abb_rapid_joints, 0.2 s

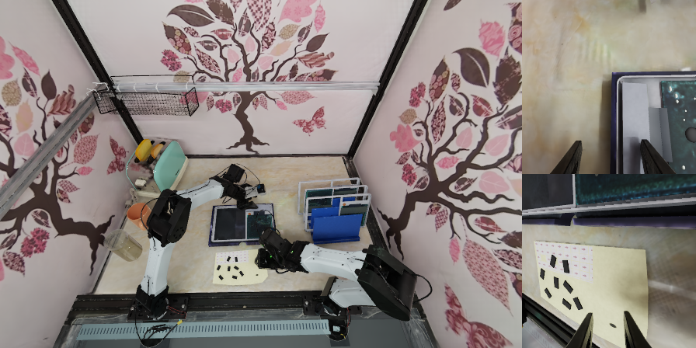R joints 55 74 29 -14 -10 56, 141 -53 42, 16 51 -85, 8 -86 -50, 28. L joints -30 128 94 -27 28 51, 410 -34 49, 12 -62 -78, -99 -5 -12, 53. Camera -127 -62 892, 64 0 -77, -2 -100 -1
T_ROB_R: MoveAbsJ [54.8,73.7,28.6,-13.6,-9.6,56.0], vmax, fine, tool0;
T_ROB_R: g_MoveTo 27.6;
T_ROB_L: MoveAbsJ [-30.3,128.0,94.0,-27.1,28.3,50.8], vmax, fine, tool0;
T_ROB_L: g_MoveTo 53.4;

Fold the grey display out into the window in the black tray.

T_ROB_R: g_MoveTo 27.7;
T_ROB_L: MoveAbsJ [-29.9,127.8,93.5,-23.5,29.4,51.8], vmax, fine, tool0;
T_ROB_L: g_MoveTo 53.5;
